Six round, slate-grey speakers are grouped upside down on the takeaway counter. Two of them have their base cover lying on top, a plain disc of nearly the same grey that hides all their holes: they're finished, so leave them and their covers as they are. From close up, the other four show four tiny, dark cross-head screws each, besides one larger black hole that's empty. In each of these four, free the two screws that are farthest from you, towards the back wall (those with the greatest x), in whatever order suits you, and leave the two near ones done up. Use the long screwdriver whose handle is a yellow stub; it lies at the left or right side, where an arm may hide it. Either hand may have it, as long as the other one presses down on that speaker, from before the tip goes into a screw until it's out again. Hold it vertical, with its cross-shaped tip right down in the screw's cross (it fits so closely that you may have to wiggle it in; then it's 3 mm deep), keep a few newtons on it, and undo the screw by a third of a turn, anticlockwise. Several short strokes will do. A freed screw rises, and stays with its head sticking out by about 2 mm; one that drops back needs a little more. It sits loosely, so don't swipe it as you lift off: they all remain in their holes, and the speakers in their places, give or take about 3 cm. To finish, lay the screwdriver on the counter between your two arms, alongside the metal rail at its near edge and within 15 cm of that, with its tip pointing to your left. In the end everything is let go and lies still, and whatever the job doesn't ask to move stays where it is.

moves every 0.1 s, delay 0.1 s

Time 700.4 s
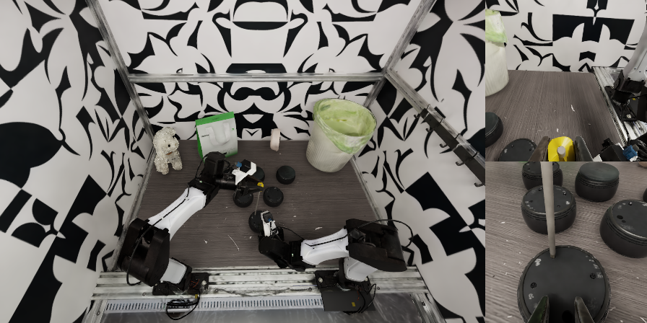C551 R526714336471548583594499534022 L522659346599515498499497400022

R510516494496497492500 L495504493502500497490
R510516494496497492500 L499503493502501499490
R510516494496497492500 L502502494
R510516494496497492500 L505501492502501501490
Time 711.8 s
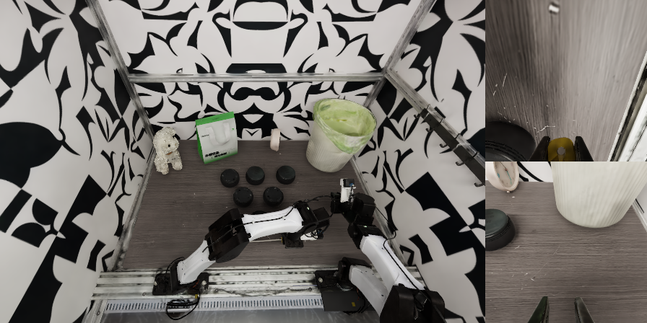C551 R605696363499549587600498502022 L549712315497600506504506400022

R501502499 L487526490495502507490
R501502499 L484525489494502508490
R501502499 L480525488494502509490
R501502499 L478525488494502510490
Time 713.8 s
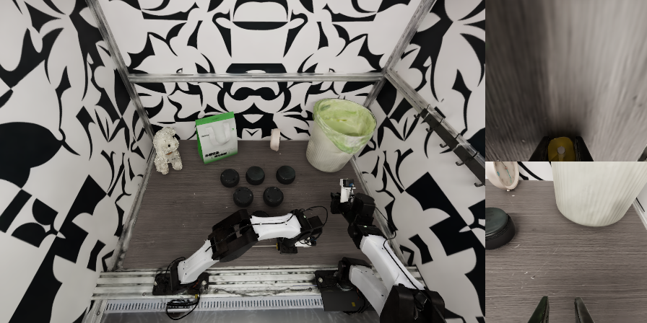C551 R605696363499549587600498503022 L546724313492600503501503400022

L494502496498500503490
L494502496498500503490
L494501496498500502514
L495501496498500502505
L495500497499500502511
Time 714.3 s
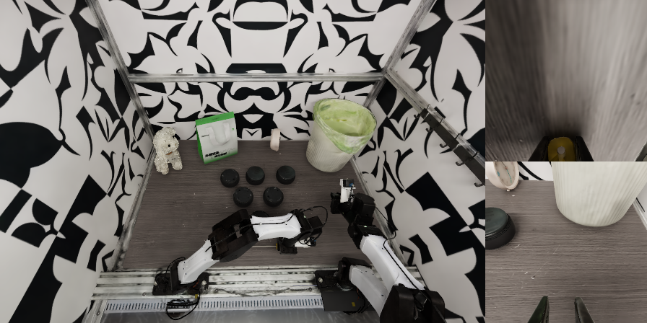C551 R605696363499549587600498503022 L545725312491600501501501400030

L497499499
L499498501501500501516
L499498502502500501513
L500491504502500500507
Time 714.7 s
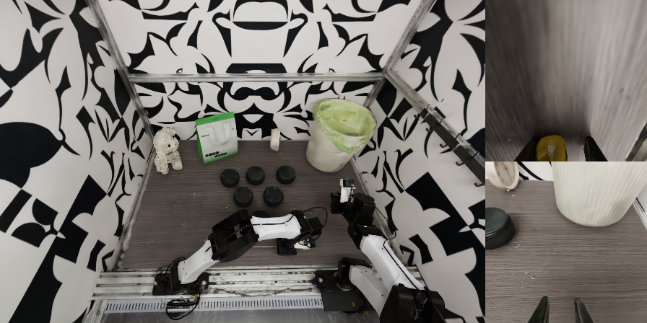C551 R605696363499549587600498503022 L545724310490600499500499400045

L502483506
L503471507503500499500
L506460508504500498500
L507456509504500497500
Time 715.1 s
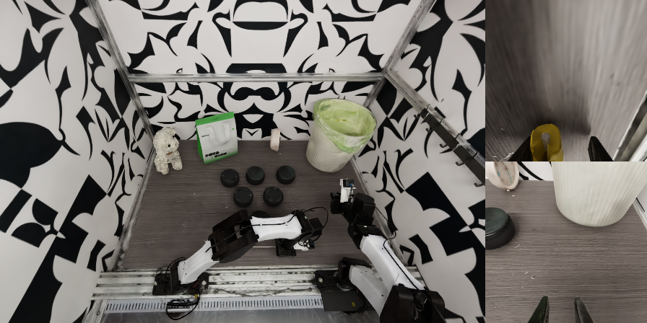C551 R605696363499549587600498503022 L543722310487599498500498400045

L505456508504500497500
L502466508504500497500
L502474507504500497500
L503480508504500496500
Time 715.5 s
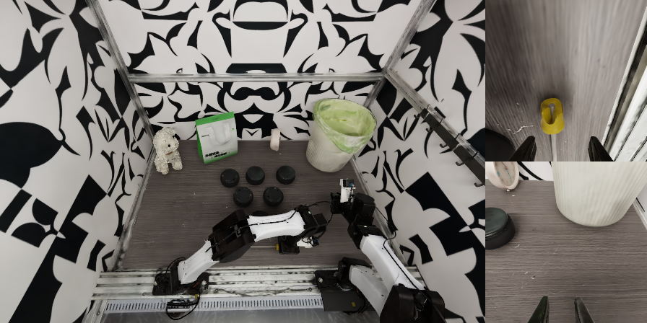C551 R605696363499549587600498503022 L544715310485599497501497400045

L506481509505500495500
L508481509505500494500
L509481509505500493500
L508482509505499494500
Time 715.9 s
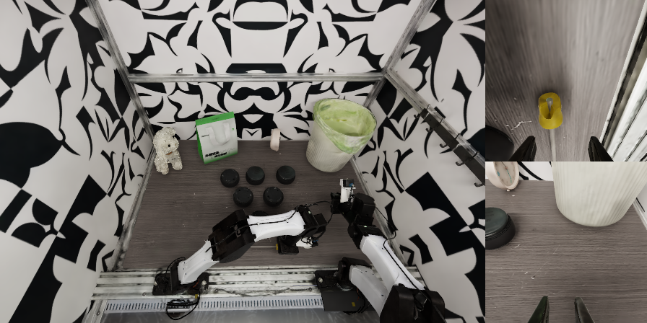C551 R605696363499549587600498503022 L544714310485599497500497400045

L506485507504499495500
L505490506503499496500
L502496504
L500501502
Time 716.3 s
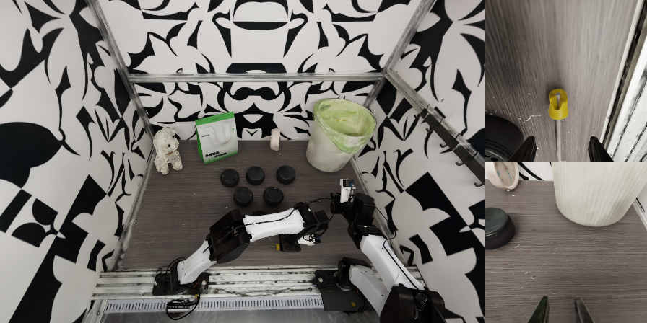C551 R605696363499549587600498503022 L545709311490599500500500400045

L500502502
L501503501
L501502500
L500502500
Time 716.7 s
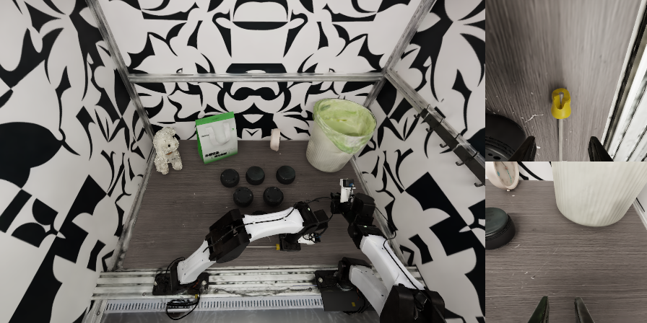C551 R605696363499549587600498503022 L545709312490600501501501400045

L500502499
L500502499
L499502499
L499502499
L499502499
L499502499
L499502499
L499502499
L499502499
L499502499
L495490503500496501471
L490479507500492502471
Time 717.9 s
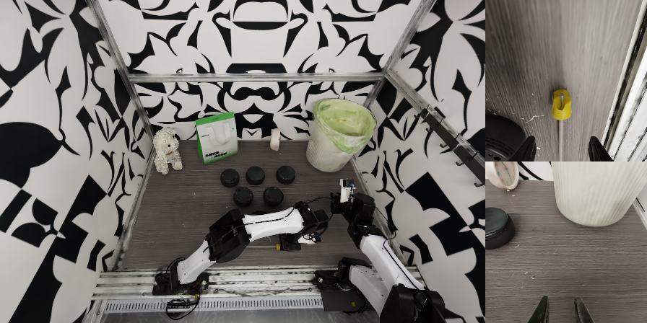C551 R605696363499549587600498503022 L545709312491600501502501400033

L485471520501485501484
L482464532502480498500
L478469538503478497500
L476474539503478497500
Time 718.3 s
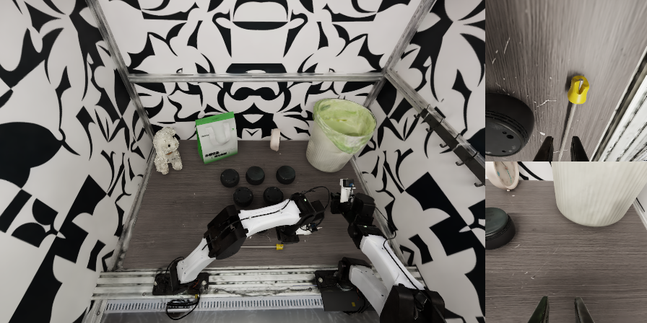C551 R605696363499549587600498503022 L540703320490599500519502402017

L482481529503483497500
L482487527503484498500
L480491529503483498500
L482492524502486499500
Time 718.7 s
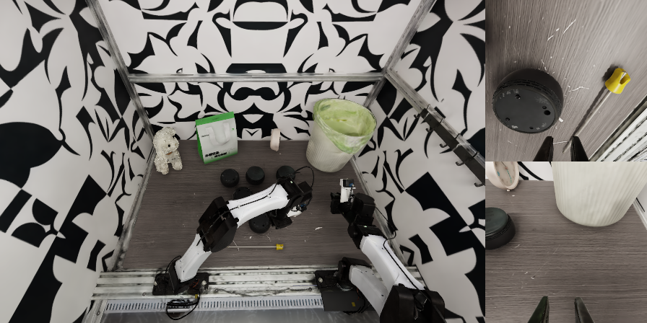C551 R605696363499549587600498503022 L534700330492600500538503407017

L479493530503483498500
L479493532503482498500
L483493527503485498500
L482494530503484498500
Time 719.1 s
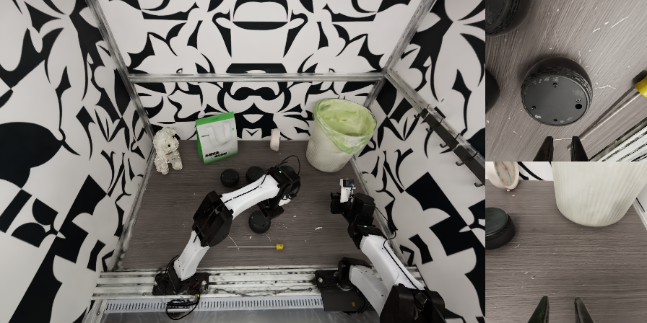C551 R605696363499549587600498503022 L527700340492600499555503416017

L481494531504483498500
L484494527504486498500
L482495531504484497500
L481496534504483497500
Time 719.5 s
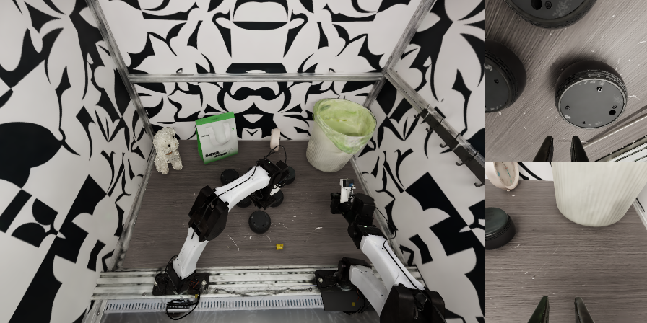C551 R605696363499549587600498503022 L521700349493600499568504427017

L484496529504485498500
L484498532504484498500
L485499535504483497500
L488500533504485497500
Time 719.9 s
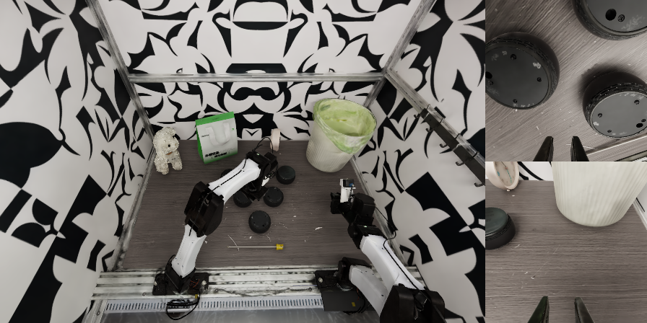C551 R605696363499549587600498503022 L514699358495600501580504440017

L487507535503485498500
L489514532502487499500
L492516530502489499500
L494514527502490498500
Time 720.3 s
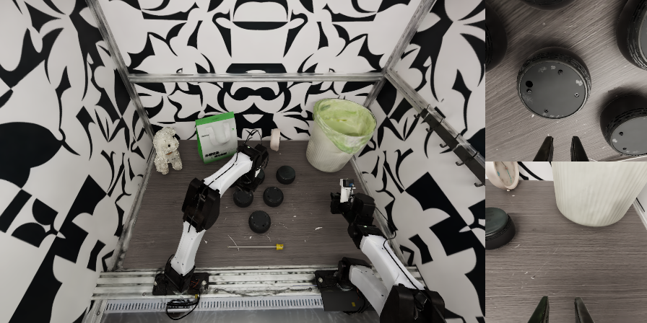C551 R605696363499549587600498503022 L508701368496600502588505453017

L497514519502494499500
L501514512502497499500
L503516506
L502519502
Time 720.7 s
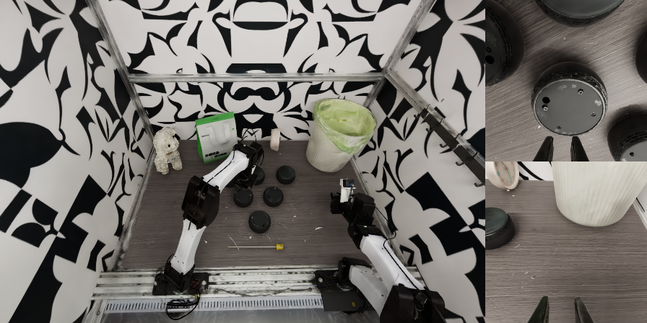C551 R605696363499549587600498503022 L506703372497600504591504458017

L501518501499500501500
L501515502
L501514502
L500516501
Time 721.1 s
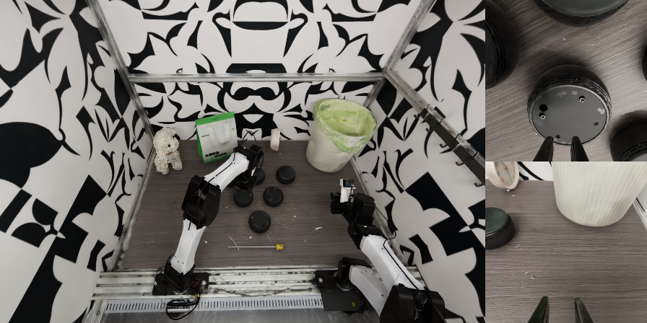C551 R605696363499549587600498503022 L506707371497600504591504458017

L500513501
L501509502
L501506503
L501505502
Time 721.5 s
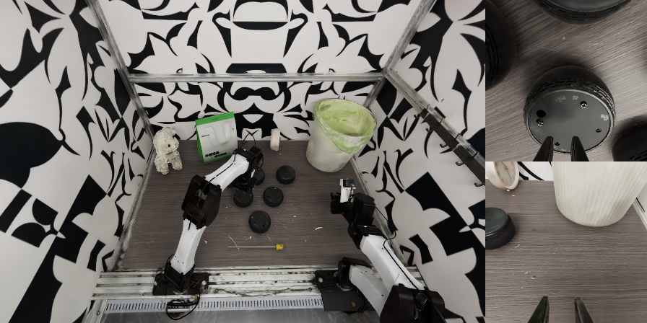C551 R605696363499549587600498503022 L506709371497600504591504458017

L501505501
L500505501
L500505501
L500505500
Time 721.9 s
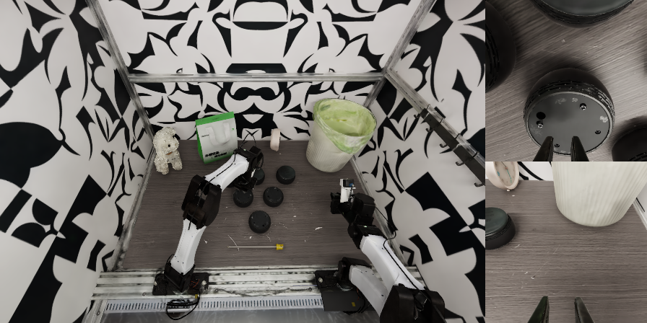C551 R605696363499549587600498503022 L506709372497600504591504458017

L500504500
hold
hold
hold
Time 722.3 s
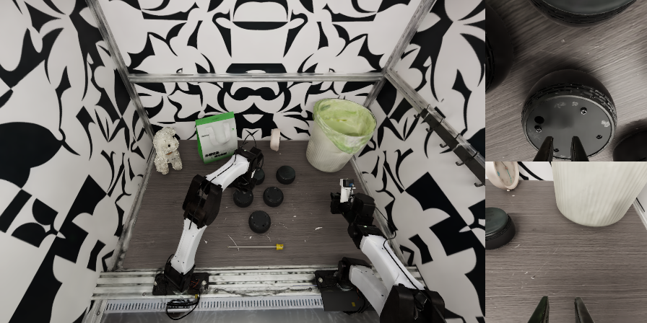C551 R605696363499549587600498503022 L506710372497600503591504458017

hold
L499502500
L499504500
L499506501
L499507500
L499507501
L498507500
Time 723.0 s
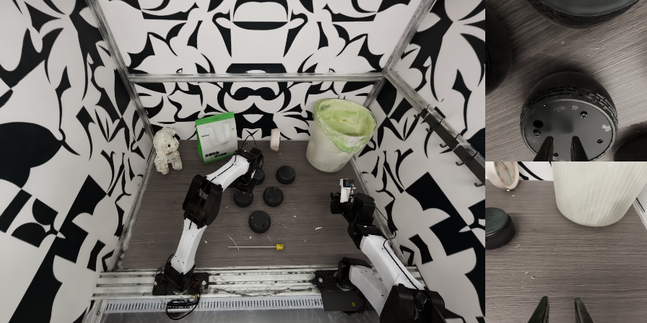C551 R605696363499549587600498503022 L506712372497600504591504458017

L499506500
L498506500
L499505500
L499505500
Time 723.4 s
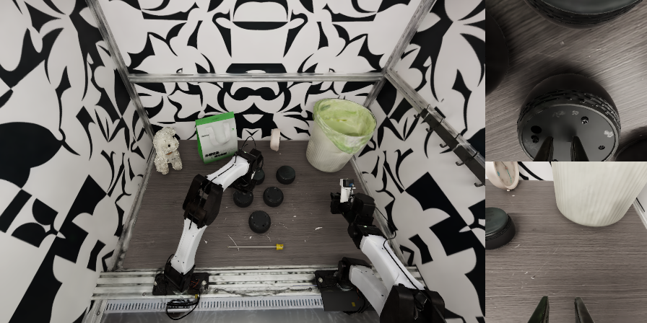C551 R605696363499549587600498503022 L506713372497600504591504458017

L498504500
L498503500
L498503500
L498502500
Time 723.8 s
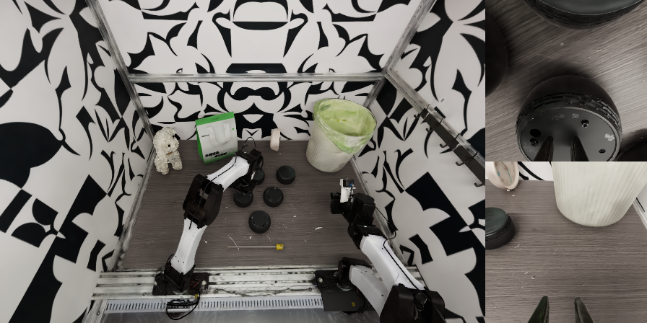C551 R605696363499549587600498503022 L506714372497600504591504458017

L498502500
L498502500
L498502500
L498502500
L499502500
L498502500
L498502500
L499502500499500501504
L499502500
L499502499
L500502499
L500502499
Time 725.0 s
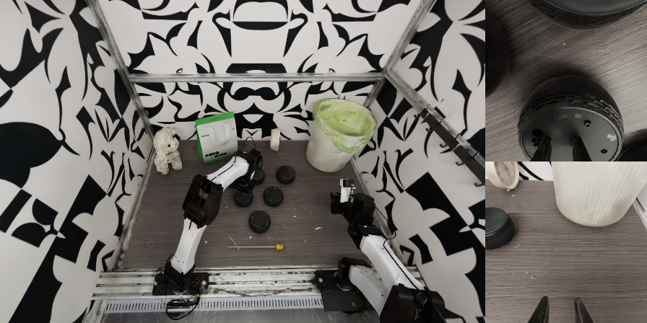C551 R605696363499550587600498503022 L506714372497600504591504459020

L500502499
L500502499
L500502499
L500502499
L500502499
L500502499
hold
L500502499
L500502499
L500502499
L500502499
L500502499
L500502499
L500502499
L500502499
L500502499
L500502499
L500502499
L500502499
L500502499
L500502499
L500502499
L500502499
L500502499
L500502499
L500502499
L500502499
L500502499
L500502499
L500502499
L500502499
L500502499
L500502499
L500502499
L500502499
L500502499499501501506
L500502499499501501506
L501502499
L502502498
L502502498
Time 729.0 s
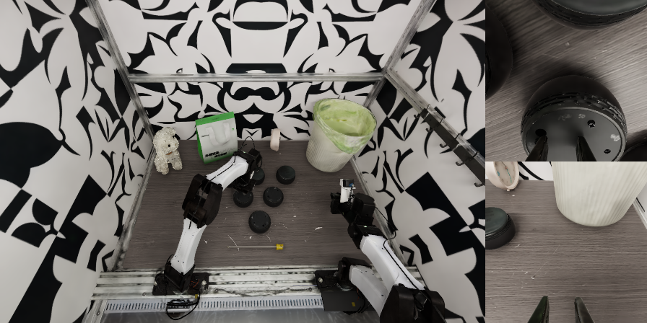C551 R605696363499550587600498503022 L505714372497600504591504459026

L502502498
L502502498
L502502498
L502502498
L502502498
L502502498
L502502498
L502502498
L502502498
L502502498499501501488
L502502498499501501488
L502502498499501501493
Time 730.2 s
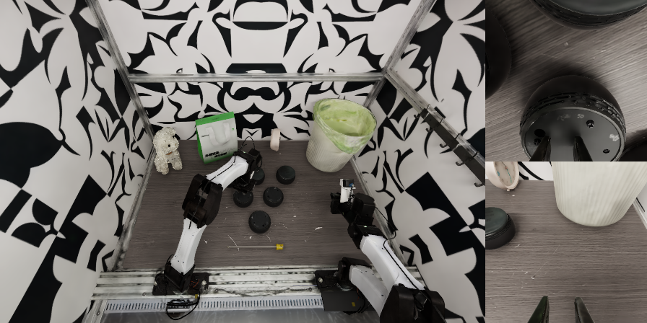C551 R605696363499550587600498503022 L506714372497600503591504459015

L501502499
L501502499
L501502499
L501502499
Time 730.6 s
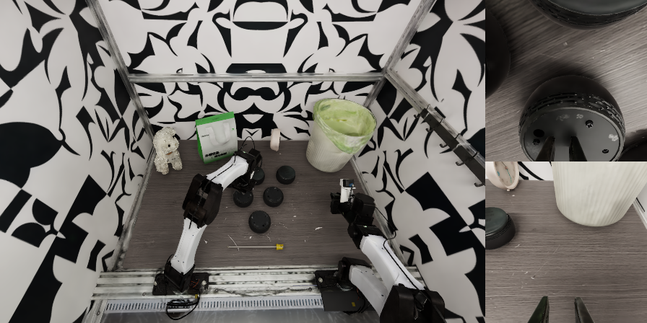C551 R605696363499550587600498503022 L506714372497600503591504459015

L501502499
L501502499
L501502499
L501502499
L501502499
L501502499
L501502499
L502496498
L502490498
L503478498
L503467499
L496453496504499498500
L488443491507498496500
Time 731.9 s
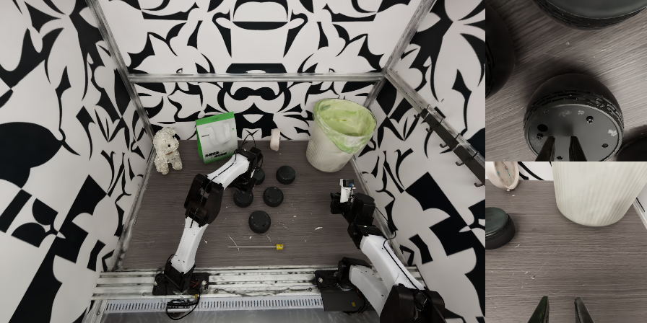C551 R605696363499550587600498503022 L506710373496600502591505459015

L475446483509496495540
L467447481513495492540
L468455487514495492526
L471464494516495491507
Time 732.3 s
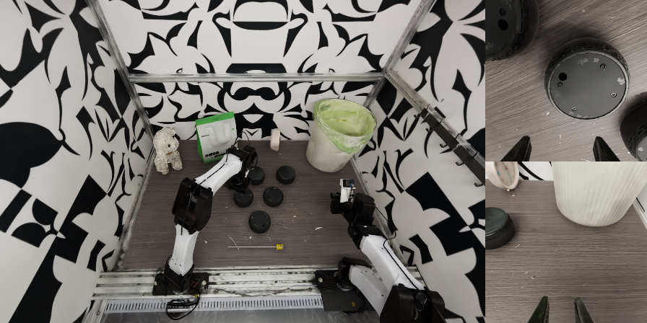C551 R605696363499550587600498503022 L495700365496600505593505463056

L478471499517496490500
L480476497515497491500
L484474500515497491500
L489473503515498492500
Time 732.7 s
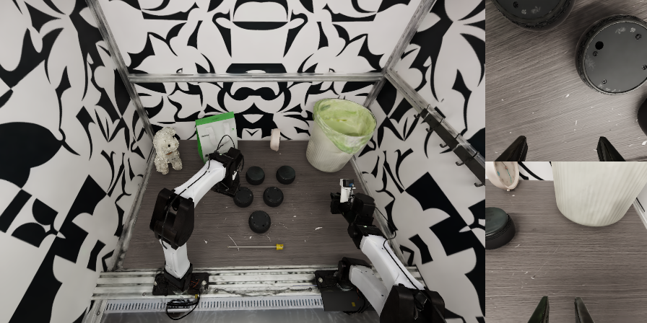C551 R605696363499550587600498503022 L486697361500599514595505468060

L492476503513499492500
L494477502512500493500
L495478503511500494500
L497478502510500494500
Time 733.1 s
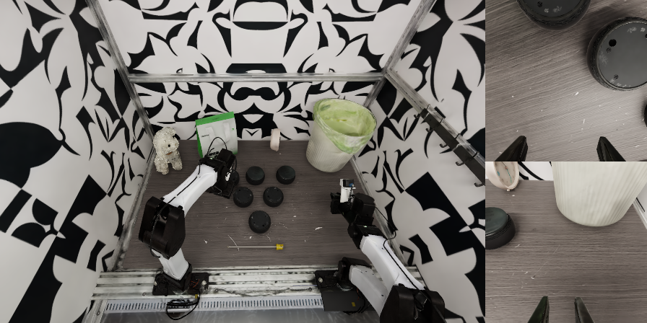C551 R605696363499550587600498503022 L482696360502598520595504470060

L497479502510500494500
L496479501510499494500
L497479501509499494500
L500479503509500494500
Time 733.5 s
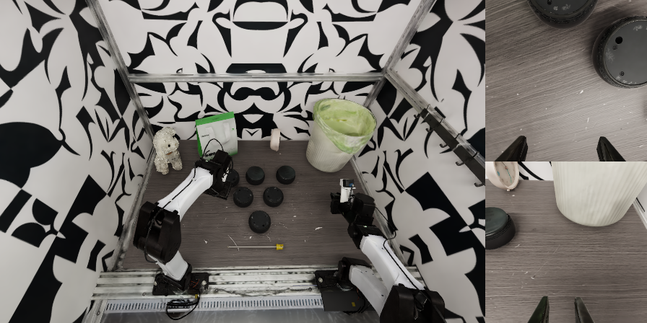C551 R605696363499550587600498503022 L480695359503597522596504472060

L503480504508501495500
L504482503507501495500
L505482503507501495500
L505482503507501495500
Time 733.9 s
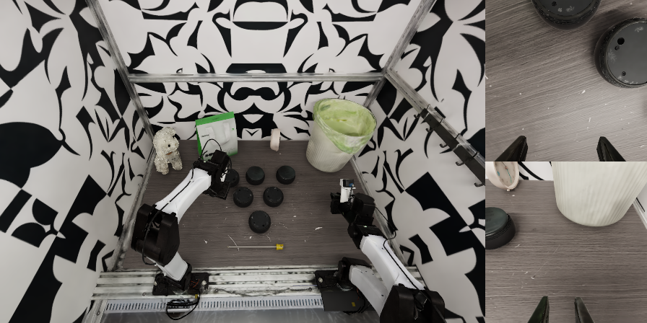C551 R605696363499550587600498503022 L480694360503597524596504472060

L504484503506501495500
L503490502504501497500
L503497501
hold
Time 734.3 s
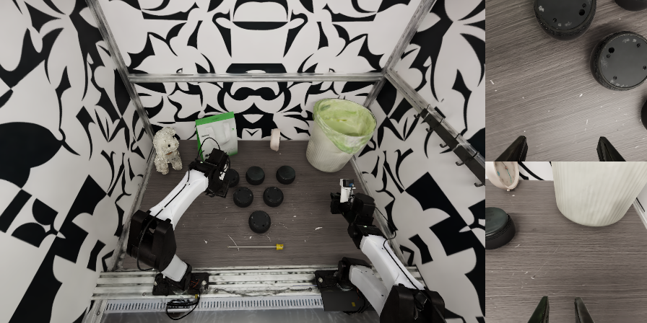C551 R605696363499550587600498503022 L480690360506595530596503472060

hold
hold
hold
hold
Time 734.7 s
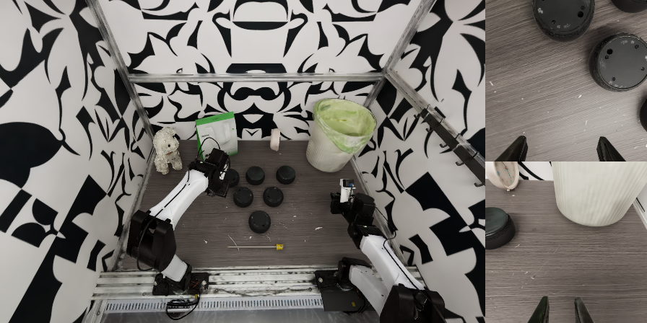C551 R605696363499550587600498503022 L480690361507595530596502472060

hold
hold
hold
hold
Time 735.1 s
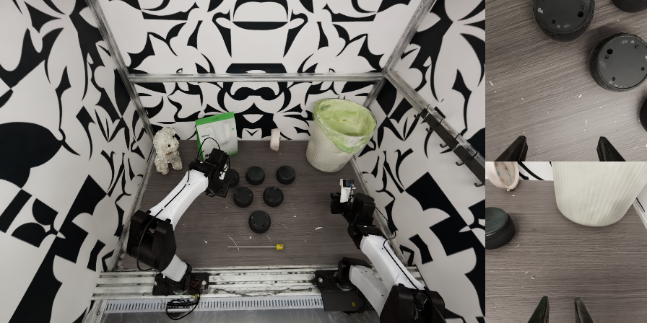C551 R605696363499550587600498503022 L480690360507595530596502472060

hold
hold
hold
hold
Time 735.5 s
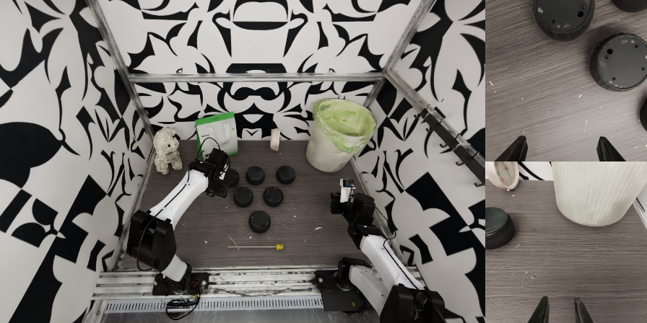C551 R605696363499550587600498503022 L480690360507595530596502472060

hold
hold
hold
hold
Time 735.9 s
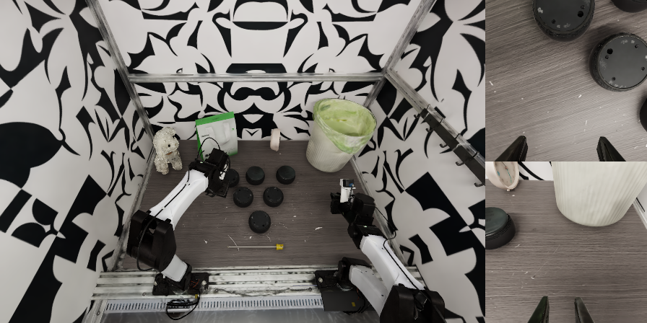C551 R605696363499550587600498503022 L480690360507595530596502472060

done
